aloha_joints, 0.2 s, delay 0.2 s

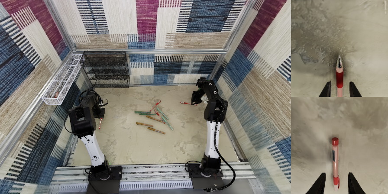R joints -9 145 134 -75 -9 95, 502 -358 38, 7 14 -99, -97 24 -4, 33. L joints 16 119 87 -54 1 16, 387 409 27, 4 0 -100, -1 -100 0, 27. Camera -119 58 888, 63 -1 -78, -3 -100 -1
[0.278, 2.081, 1.516, -0.951, 0.021, 0.276, 0.29, -0.150, 2.527, 2.337, -1.313, -0.157, 1.654, 0.35]

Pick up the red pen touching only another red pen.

[0.273, 2.013, 1.562, -1.041, 0.033, 0.206, 0.42, -0.155, 2.546, 2.273, -1.213, -0.157, 1.665, 0.35]
